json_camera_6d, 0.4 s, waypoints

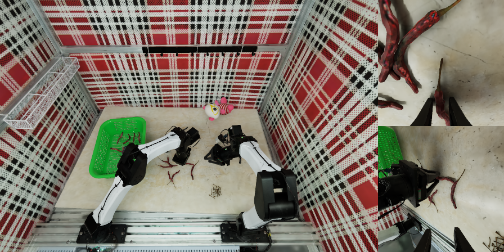R 96 161 843, -69 36 63, 70 55 46, 26. L -37 200 961, -1 63 78, 40 -71 58, 19. Camera 878, 0 -64 -77
{"right": {"position": [0.096, 0.161, 0.843], "rotation": [0.175, -0.755, 0.632, 0.703, 0.545, 0.457], "gripper": 0.026}, "left": {"position": [-0.037, 0.200, 0.961], "rotation": [-0.917, -0.314, 0.246, 0.399, -0.709, 0.581], "gripper": 0.019}}

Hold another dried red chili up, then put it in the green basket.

{"right": {"position": [0.096, 0.161, 0.843], "rotation": [0.176, -0.754, 0.632, 0.702, 0.546, 0.456], "gripper": 0.026}, "left": {"position": [-0.038, 0.201, 0.961], "rotation": [-0.915, -0.320, 0.246, 0.403, -0.702, 0.586], "gripper": 0.020}}
